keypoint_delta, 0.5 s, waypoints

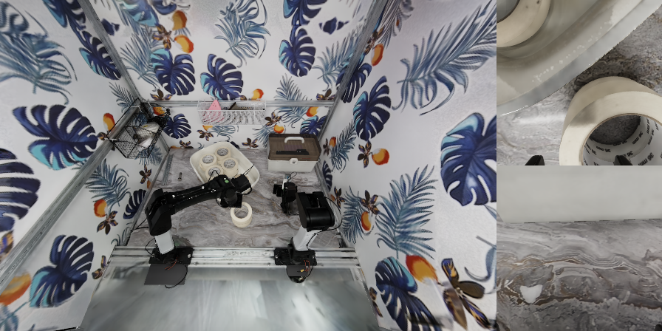R 220 847 541, 7 47 88, 100 0 -8, 93. L -80 774 379, 4 98 19, 99 -2 -10, 44. Camera 891, 0 77 64, 100 0 0

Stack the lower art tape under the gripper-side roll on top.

R500500500 L460500652512499426513509464
